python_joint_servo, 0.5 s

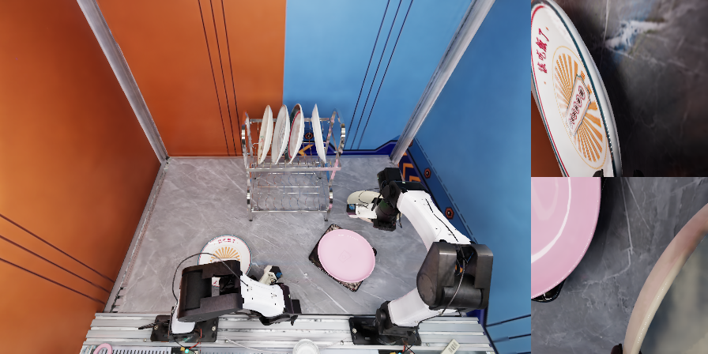R joints -3 91 71 -60 5 -82, 313 -336 127, 17 -10 -98, 96 -20 19, 4. L joints -82 112 53 -66 -44 -47, 139 137 31, 63 50 -59, -45 -38 -81, 17. Camera -114 35 889, 64 3 -77, 1 -100 -2
right.servo_j([-0.054, 1.583, 1.232, -1.054, 0.079, -1.426])
right.gripper.move(0.004)
left.servo_j([-1.436, 1.957, 0.927, -1.157, -0.764, -0.814])
left.gripper.move(0.017)

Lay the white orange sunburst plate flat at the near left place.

right.servo_j([0.060, 1.416, 1.202, -1.350, 0.107, -1.384])
right.gripper.move(0.000)
left.servo_j([-1.490, 1.931, 1.014, -1.316, -0.700, -0.875])
left.gripper.move(0.018)
